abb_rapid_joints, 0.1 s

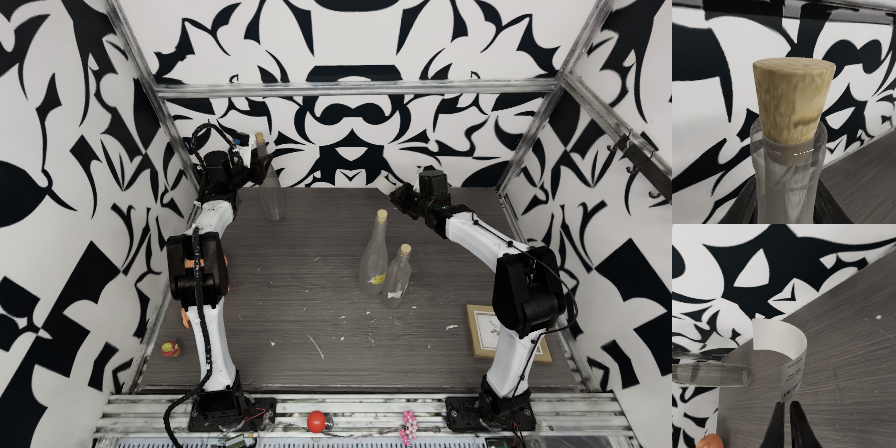R joints 17 110 86 -6 -12 51, 537 -114 196, 76 42 -50, -9 -69 -72, 3. L joints 8 127 103 21 35 1, 646 275 258, 86 -50 -9, -49 -87 3, 33. Camera -129 54 887, 63 0 -78, 0 -100 -1
T_ROB_R: MoveAbsJ [16.6,110.1,85.7,-5.8,-11.5,50.8], vmax, fine, tool0;
T_ROB_R: g_MoveTo 3.3;
T_ROB_L: MoveAbsJ [7.8,126.9,102.6,20.5,35.5,0.8], vmax, fine, tool0;
T_ROB_L: g_MoveTo 33.1;

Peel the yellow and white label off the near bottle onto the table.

T_ROB_R: MoveAbsJ [10.0,113.1,78.7,7.3,-21.6,57.3], vmax, fine, tool0;
T_ROB_R: g_MoveTo 0.0;
T_ROB_L: MoveAbsJ [8.1,128.7,103.7,22.7,36.6,0.7], vmax, fine, tool0;
T_ROB_L: g_MoveTo 0.0;
